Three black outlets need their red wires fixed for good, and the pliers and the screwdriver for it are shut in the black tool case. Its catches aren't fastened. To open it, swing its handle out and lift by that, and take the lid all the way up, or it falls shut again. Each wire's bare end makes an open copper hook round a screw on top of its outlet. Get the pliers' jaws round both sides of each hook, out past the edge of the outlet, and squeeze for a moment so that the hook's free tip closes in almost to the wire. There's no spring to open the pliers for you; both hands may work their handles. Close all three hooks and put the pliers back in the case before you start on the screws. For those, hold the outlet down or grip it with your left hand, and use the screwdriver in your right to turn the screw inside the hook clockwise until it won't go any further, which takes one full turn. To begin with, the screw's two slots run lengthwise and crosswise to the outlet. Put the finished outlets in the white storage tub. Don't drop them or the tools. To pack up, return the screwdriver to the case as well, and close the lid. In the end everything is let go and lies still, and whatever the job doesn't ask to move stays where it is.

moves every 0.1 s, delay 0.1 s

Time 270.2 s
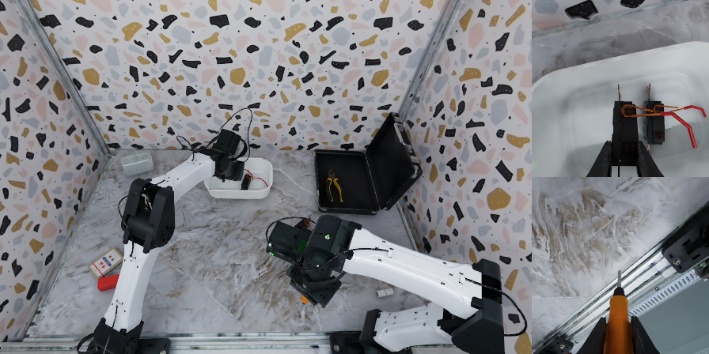C548 R532672311501600498573498431020 L476694427513582556598499478023

L497520497497500500490
L496520496496500500490
L496519496496500500490
L496516495496500500490
L497513495497500500490
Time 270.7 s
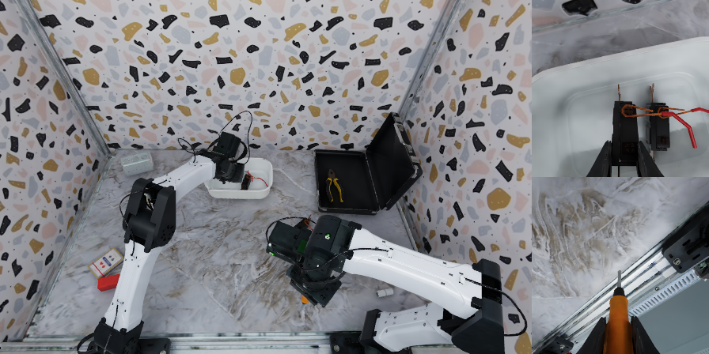C548 R532672311501600498573498431020 L476697428513582556598499479023

L498511495497500500490
L498511494497500500490
L498510494497500500490
L498511494497500500490
L498508495
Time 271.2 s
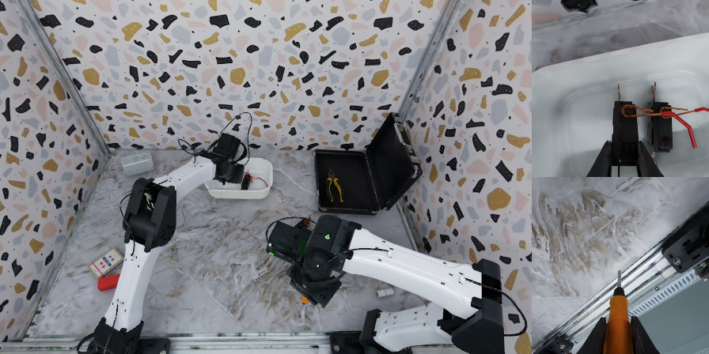C548 R532672311501600498573498431020 L475699427513583555598499479023

L499504498
hold
hold
hold
hold
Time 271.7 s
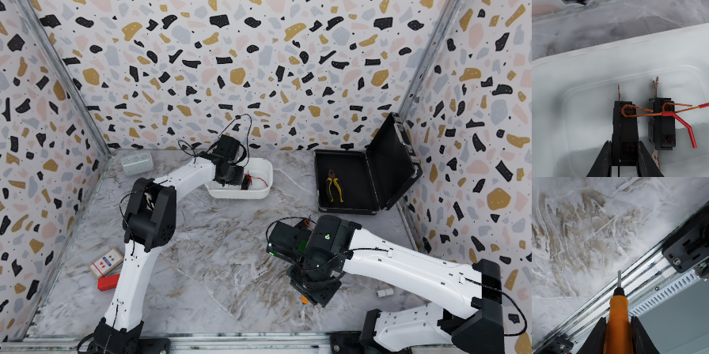C548 R532672311501600498573498431020 L475699426513583554598498479023

hold
R500500500500478500490 L500501499499500500520
R500500500500457500490 L500501499499500500520
R500500500500439500490 L500501499500500500517
R500500500500430500490
R500500500500426500490 L500487500502500500500
R500500501500423500490 L500473500504500499500
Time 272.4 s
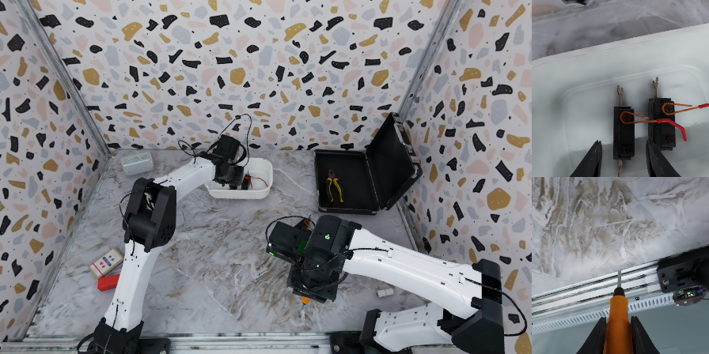C548 R532672313502600498599498487020 L475699427513583554598498479041

R500500501500426500490 L500459498505500499500
R500500501500429500490 L499445496505500498500
R500500500500442500490 L499439496506500498500
R500500500500441501490 L501428494508501498500
R500500501500438501490 L503424490508501498500
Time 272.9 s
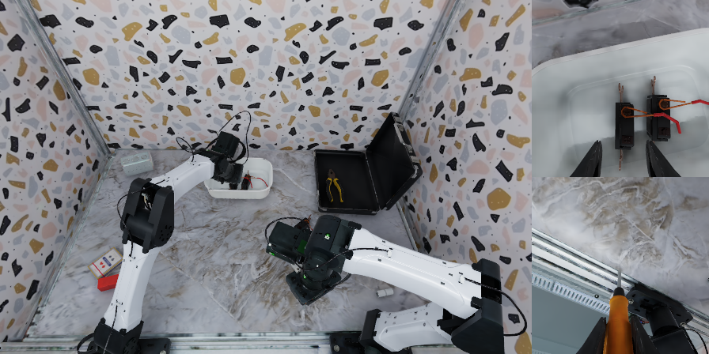C548 R531672314503600500579498561020 L475692426514583555598498479041

R500500501500449501490 L503436489507501498500
R499500500500444501490 L506443484507503498500
R499500500500438501490 L510450477506505499500
R499500500500430501490 L519463466507508498500
R499500500500427501490 L528473459508511497500
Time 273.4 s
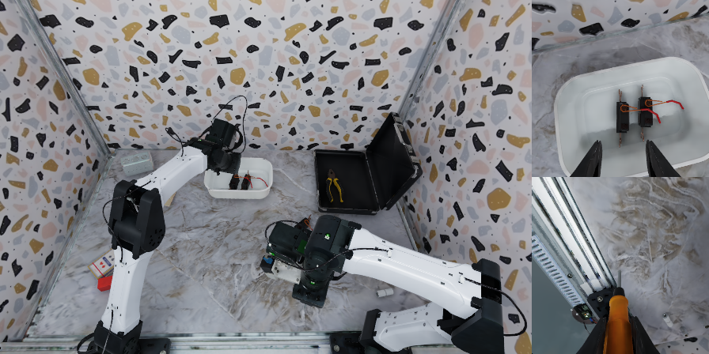C548 R529672314502600501520498598020 L475678421517579559597497477041

R499500500500444501490 L524478469508509497500
R499500500500449501490 L528479477511510496500
R499500500500449501490 L529481480513510494500
R499500500500450501490 L529485475513511494500
R499500500500449501490 L533483474514512494500
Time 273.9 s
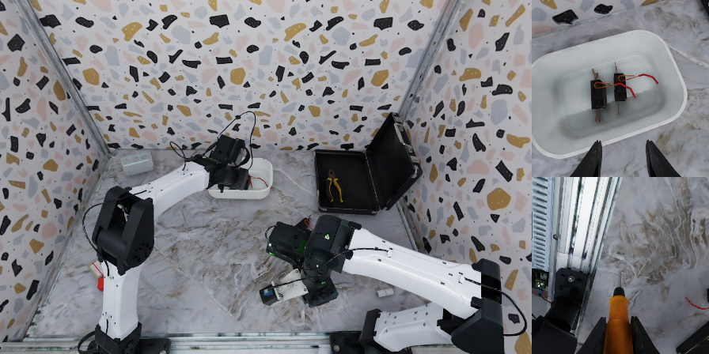C548 R528672314502600503456498590020 L483683407523578558594496467041

R499500499500448501490 L537479474516513493500
R499500499499448501490 L537479474517513492500
R499500499499462501490 L537480473516514491500
R499500499499476501490 L537480474516514491500
R498500499499487501490 L537480474516513491500
